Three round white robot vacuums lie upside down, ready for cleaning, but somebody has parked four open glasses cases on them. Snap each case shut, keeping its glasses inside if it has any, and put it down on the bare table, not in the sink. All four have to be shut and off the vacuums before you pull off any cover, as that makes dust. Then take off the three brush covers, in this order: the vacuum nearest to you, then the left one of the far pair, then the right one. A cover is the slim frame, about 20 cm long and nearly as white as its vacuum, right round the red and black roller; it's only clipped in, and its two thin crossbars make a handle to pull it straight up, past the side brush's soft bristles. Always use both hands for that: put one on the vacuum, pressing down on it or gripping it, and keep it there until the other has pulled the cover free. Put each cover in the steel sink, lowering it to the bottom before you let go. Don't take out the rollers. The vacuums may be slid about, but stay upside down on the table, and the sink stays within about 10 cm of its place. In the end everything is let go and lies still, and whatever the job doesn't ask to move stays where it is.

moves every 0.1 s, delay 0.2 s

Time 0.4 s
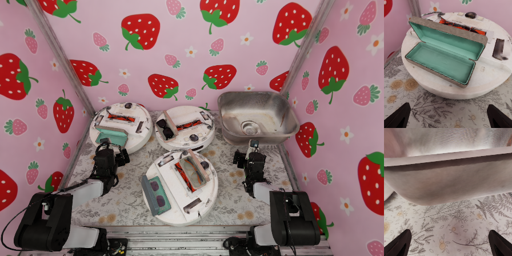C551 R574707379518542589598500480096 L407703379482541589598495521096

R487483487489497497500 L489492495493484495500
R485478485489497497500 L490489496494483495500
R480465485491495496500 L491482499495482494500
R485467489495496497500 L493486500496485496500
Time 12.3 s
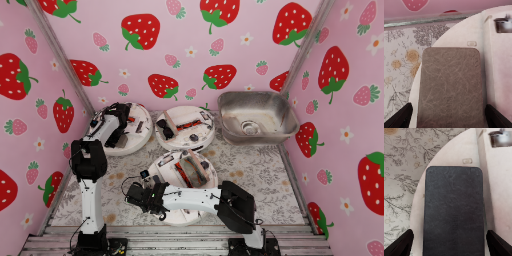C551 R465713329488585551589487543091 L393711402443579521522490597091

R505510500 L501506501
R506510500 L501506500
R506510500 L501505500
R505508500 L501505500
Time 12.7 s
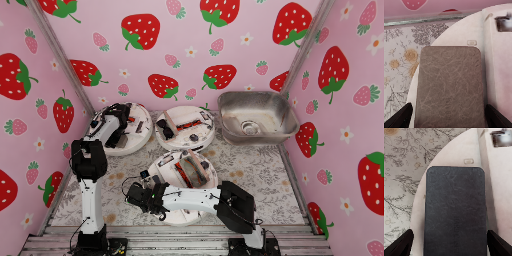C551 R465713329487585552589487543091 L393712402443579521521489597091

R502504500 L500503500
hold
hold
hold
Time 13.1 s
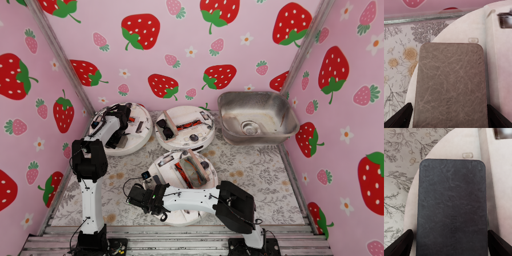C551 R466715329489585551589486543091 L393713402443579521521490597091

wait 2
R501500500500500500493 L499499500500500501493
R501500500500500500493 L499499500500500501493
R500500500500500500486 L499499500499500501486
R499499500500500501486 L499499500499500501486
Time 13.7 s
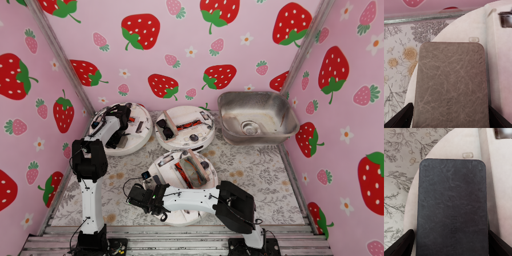C551 R466715329489585551589486543087 L393713402443579521521489597086

R499498500500500501486 L499499500499500501486
R499499500500500501486 L499497500500500501486
R500499500500500500486 L500496500500500500486
R500499500500500500486 L500496500500500500486
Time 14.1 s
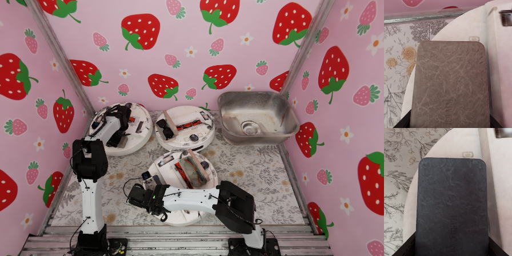C551 R466716329489585551589486543068 L393714402443579521521490597068

R500499500500500500493 L500496500500500500493
R500499500500500500493 L500496501501500500493
R500487500500500500493 L500497502501500500493
R500474500 L500498501
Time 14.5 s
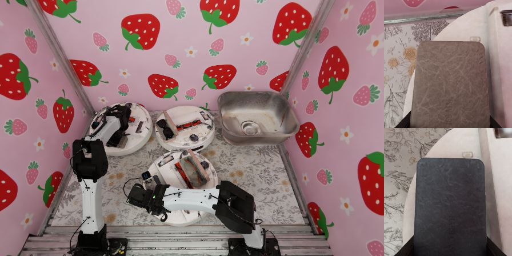C551 R466716329489585551589486543066 L393714402443579520521491597066

R505461501 L500497501
R508449503
R511444505500500503490
R518440506500500504490
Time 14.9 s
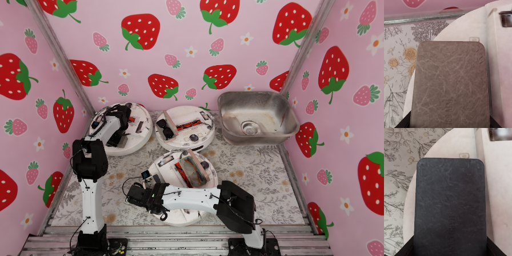C551 R467713329491586551589484543066 L393714402443579521521490597066

R521439506500499505490
R525441505500498504490
R519452503500498504490
R519453503499498504490
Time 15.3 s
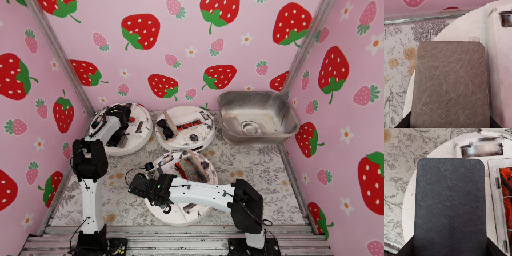C551 R473700331491586551589484542066 L393714402443579521521490597066

R521454503499498504490
R525449505499498504490
R521453504500498505490
R525457504500497505490
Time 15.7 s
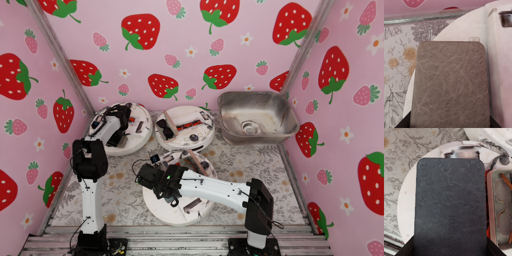C551 R479691333491586550589484543066 L393714402443579521521490597066

R531463504500497505490
R537465506499497504490
R531471504499497504490
R532479503499496503490 L500492501
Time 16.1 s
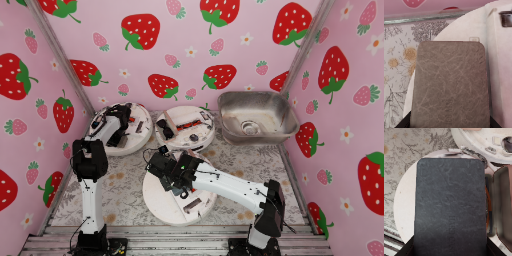C551 R488681337489586550590487543066 L393714402443579521521490597066

R534487503499496502490 L500484501
R540490505498496502490 L500477501
R531487504499496503490 L500481499
R530486504500495504490 L502484491
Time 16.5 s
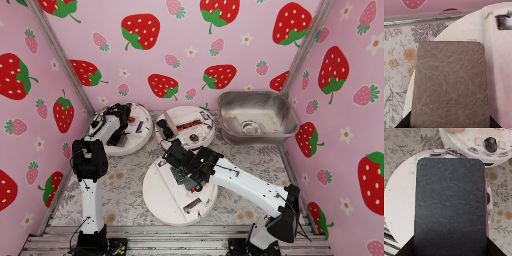C551 R499677340489587549590488542066 L393711403443579522521489597066

R530489504500494504490 L504486484497500501490
R535492505500494504490 L506481481
R527490506501495505490 L505480483
R524491506502494506490 L506483479499500500490
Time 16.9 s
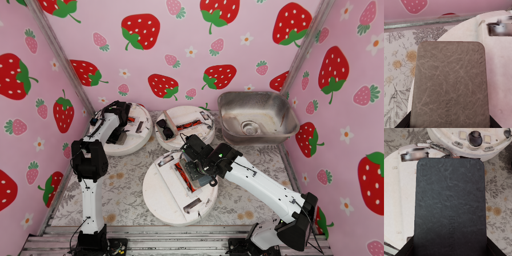C551 R512676343490588547590488543066 L394708402443579521522489597066

R524494507502494506490 L506490474
R529498509501494506490 L508495469497499501490
R522494508503494506490 L507495477
R516500507503493506490 L508496480
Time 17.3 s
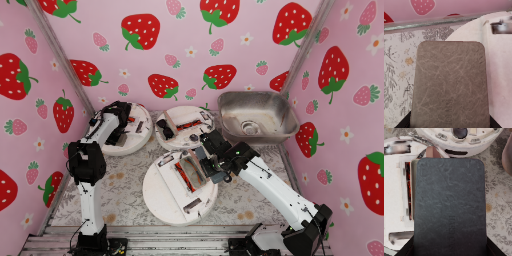C551 R525677345490589545590489542066 L396704396443580521522491597066

R514508507504492506490 L507498477500499501490
R518515509503493507490 L508499473
R513509509505494506490 L506497481
R509507511506493507490 L506498482502498500490
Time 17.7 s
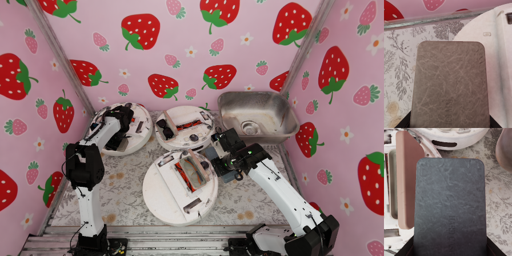C551 R536682347489590542590491543066 L399705389443580519523494597066

R508508512507492508490 L506500481501498500490
R513515513506493508490 L508504475
R510509512507494506490 L507502480
R507509513507492506490 L507503481
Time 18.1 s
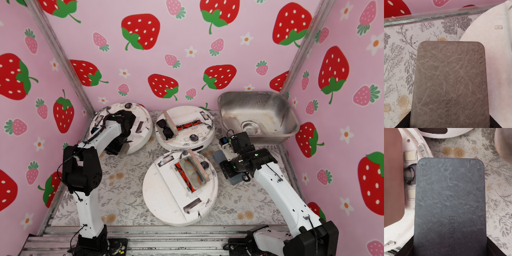C551 R544691348488591540590493543066 L402705383443580518522494597066

R507510515508492507490 L507504481501499501490
R512516515508493507490 L507507476
R509512514507494506490 L506505481
R504514515507493506490 L506507480500498500490
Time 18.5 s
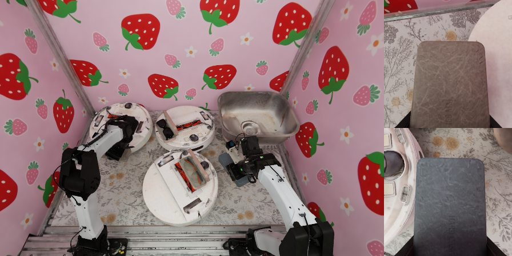C551 R552700350487591540590494543066 L405707376443580517523495597066

R502518517507493506490 L507510479
R501518514507493506490 L506511478
R501521513506494505490 L508515475499499500490
R500520515507494505490 L509517475
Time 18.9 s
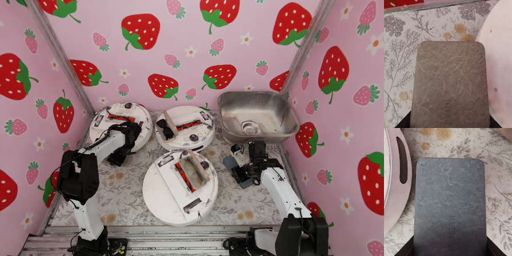C551 R558709351485591539590496544066 L407710370442580517522496597066

R498522516508494505490 L508523476
R497522514507495505490 L507524481
R494514514508495505490 L504520488501498500490
R492508515508496505490 L502518493
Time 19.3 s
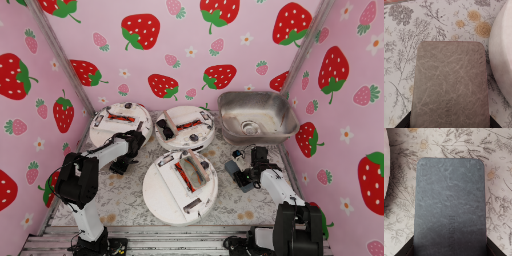C551 R561720351484591538589497546066 L410717363442580516523498597066

R492504515508496505490 L501517496
R492504512507497505490 L500517496
R492503510507497505490 L499517495
R491501509506497505490 L499517494497499501490
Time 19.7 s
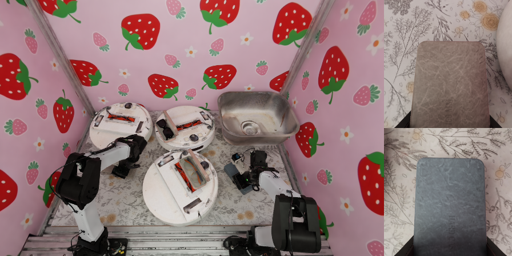C551 R561726352483591539588496547066 L411721362442580518522495597066

R491499510506497505490 L498518492496499501490
R491499510505497505490 L498519492495499501490
R491501508505497505490 L498519491495499501490
R491502506504497505490 L498518492495500501490
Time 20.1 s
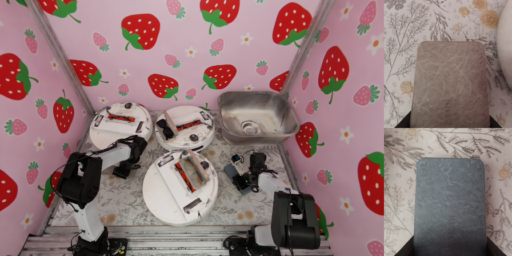C551 R561729353483590540588495547066 L411723362443580519522493597066

R492501504503497505531 L498515491495500501530
R492500502502497505531 L498512491495500501530
R492499501501497504521 L498511491495500501521
R492498501501497504500 L498511490495500501500
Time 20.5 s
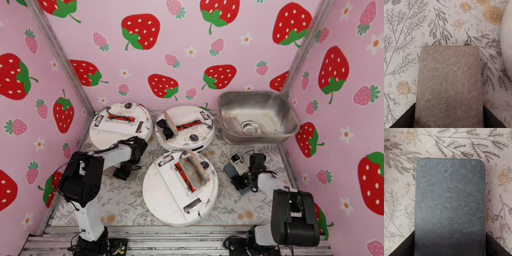C551 R561730355483589543588495547085 L411725363443580519521493597085

R492498501501497504500 L498511490495500501500
R492498501501497504500 L498510491495500501500
R493498501501498504500 L499507494497500501500
R495498501501498503500 L499503497
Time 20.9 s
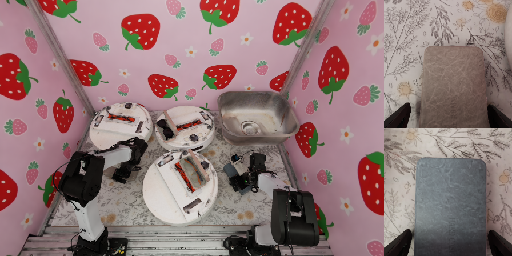C551 R561730355482589543588495548095 L411727361442580517521495598095

R496499501 L500501498
hold
hold
hold
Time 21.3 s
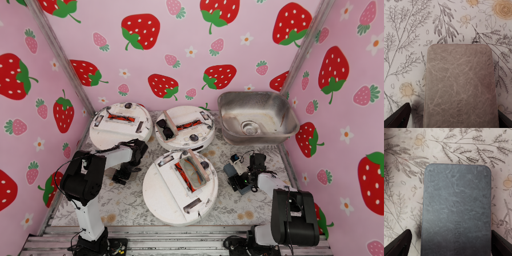C551 R559730355478587543587497549095 L410728360442580516522497598095

hold
R502488500 L500486503
R504475502 L501473507
R502457502 L507455512501502500500
R500440504501501500500 L512440517503505500500
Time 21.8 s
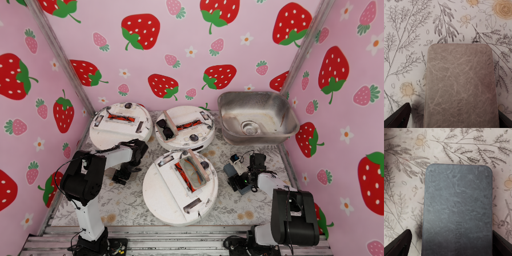C551 R559729355478588542587498549095 L411727360441580515522497598095

R494433500499501500500 L522436522504512501500
R490436492495501501500 L528436526505517502500
R485441486492502501500 L534438531505520504500
R484443483491503501500 L536441534506521504500
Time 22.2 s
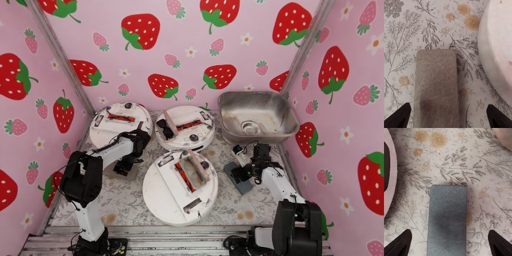C551 R559712359478586546587496549095 L416713368443579522527493596095

R483443481490504500500 L536443536506522505500
R483442482491505500500 L536449537504522506500
R480445481491505499500 L536454538503523507500
R477451480490506499500 L537455539504523507500
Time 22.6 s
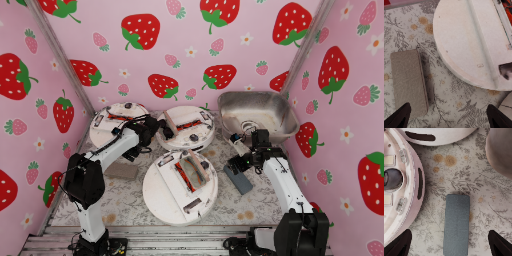C551 R552692358475587543586500551095 L430695380449575542546483587095

R474471480489506498500 L533461534504520507500
R474487481490507498500 L530467531504518506500
R474497482491507498500 L527473529503516506500
R484498488494507498500 L519481522502512505500
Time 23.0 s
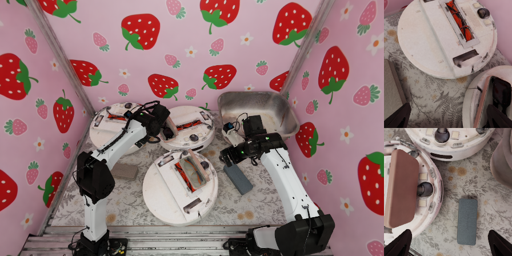C551 R541677356473588539585503552095 L443682392457570556564479574095

R482495493497507498500 L521486524502512505500
R479494495499507498500 L525490527503513504500
R471495495499506498500 L532491533505514503500
R479495497500506498500 L526492527505512502500
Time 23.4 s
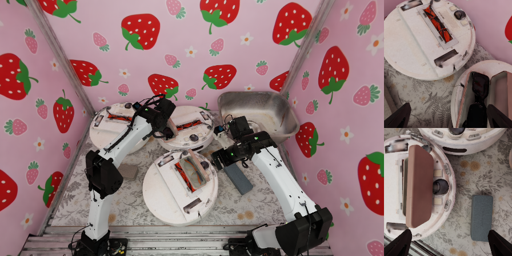C551 R532678351474591533586507550095 L450678399461568562573481566095

R480497499500507499500 L526492527506512501500
R480497500501508499500 L525490526506511501500
R476497500502506499500 L526488528507511500500
R478496502502506500500 L525490525507510499500
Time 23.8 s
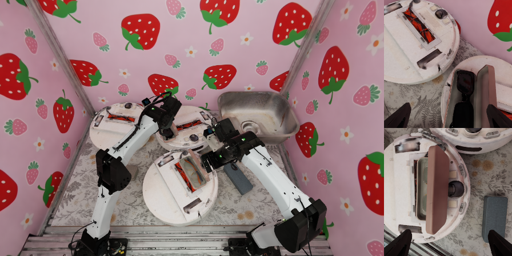C551 R523679348474592529586508550095 L458679406466566567580483557095

R484495505503506500500 L521496520505509499500
R489493507504506500500 L517498517505508499500
R491493506504505500500 L516498516505507498500
R492492506504505500500 L515498515505507497500
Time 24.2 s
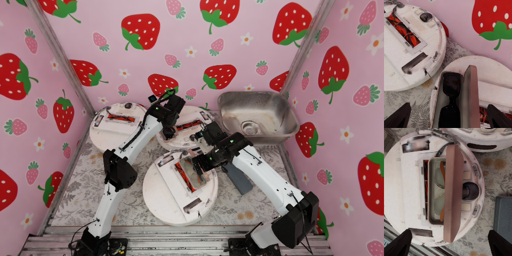C551 R515682346475593527587509549095 L463679412470563572585483551095

R493492506504504500500 L515499514504507497500
R493492506504504500500 L515501513503507497500
R493492506504504500500 L515500513504507497500
R494492506505504500500 L515502513504506497500
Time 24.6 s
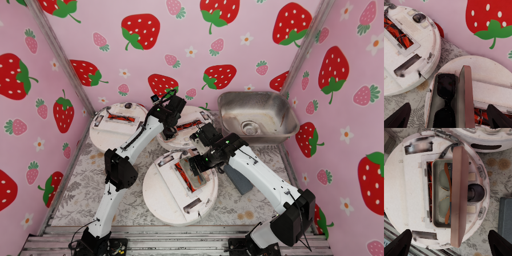C551 R512682346475593526587510547095 L465680414472561574586483547095

R496491507505503500500 L513502511503505498500
R499491507505503499500 L511496509503504497500
R500491507504503499500 L510494508503504497500
R500491507504503499500 L509493508504504496500
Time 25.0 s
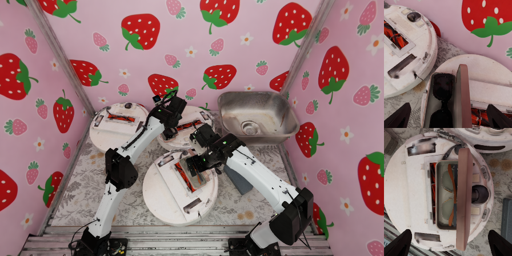C551 R510683345475593527588510547095 L467682415474561575588483545095

R501491506504503499500 L509491507504504496500
R502493504504502499500 L508491507504503496500
R502496502 L507490505504503497500
R502498501 L504490504503502497500
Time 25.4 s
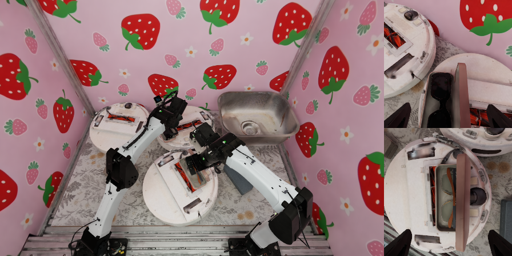C551 R510681347476592529588509546095 L468683416475561575588483544095

R501498501 L503492503502501498500
R500498500 L501493500
R500498500 L499494500
R500498500 L498499499
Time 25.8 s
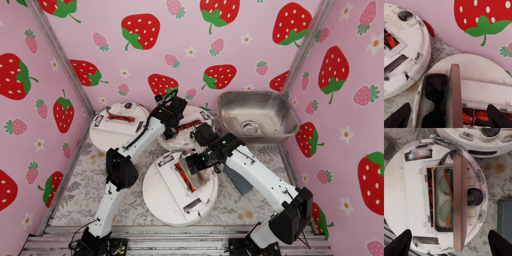C551 R510681347477592531589507545095 L469682417478560577589480541095

R500498500 L498501499
R500498500 L498501498
R500498500 L499501498
R500498500
hold
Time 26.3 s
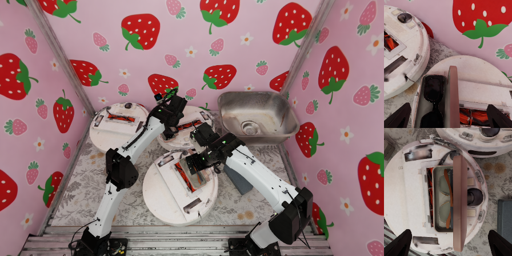C551 R510681347477592531589507545095 L469681418478560577589479541095

hold
hold
hold
hold
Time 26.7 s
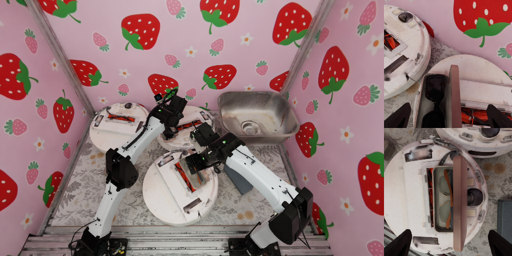C551 R510681347477592531589507545095 L469681417478560577589480541095

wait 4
R494512502500500501500 L499514501
R489523504500500502500 L498528502501500499500
R484529503 L493536500501501498500
R481532499498500501500 L492527501504501496500
R476522494 L489504501508501494500
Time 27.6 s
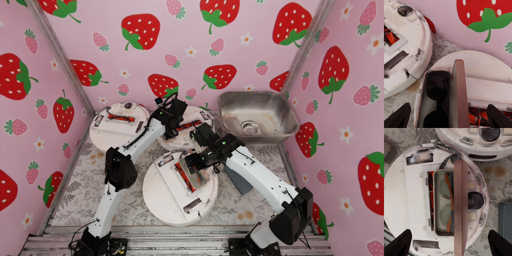C551 R509682349476591533589508545095 L468689416477563574589484542095

R476519492 L483488501509501494500
R477524490497501499500 L476490498505501500500
R481529491497502498500 L473496496501501505500
R485536493497503497500 L474503494497502512500
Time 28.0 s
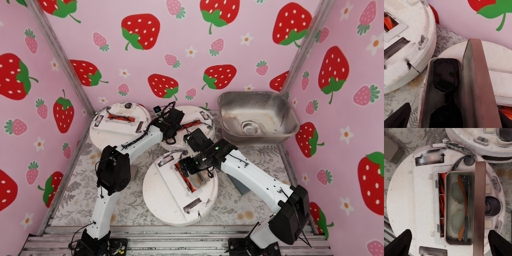C551 R502685346471590533587510548095 L465697413478562575589482541095

R488541494497503496500 L473510490494502517500
R493534498498503496500 L478508491495502515500
R497525500498503497500 L480505493496500511500
R512513508499503497500 L484501495497499508500
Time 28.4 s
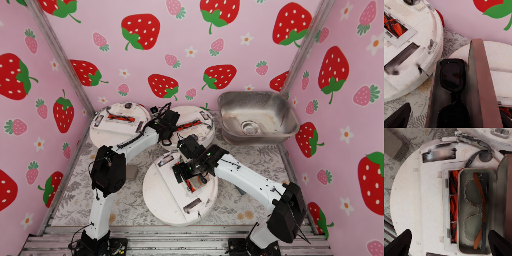C551 R497690344471590531587512548095 L461697412477562575591487539095

R525508513499502496500 L485499496498499506500
R533506515498502496500 L491496499498499505500
R536503513498501496500 L496494502499499504500
R526504504497498496500 L498494502499498504500
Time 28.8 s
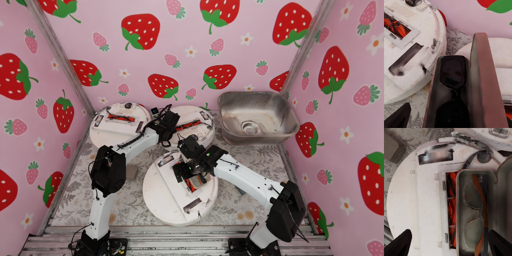C551 R498692347472590533588511545095 L459699411474562574592494538095

R515507496497497496500 L503493506500499503500
R507510492496496497500 L508500507499499503500
R504510492496497497500 L508508505497499503500
R504510492496498498500 L509511504497499503500
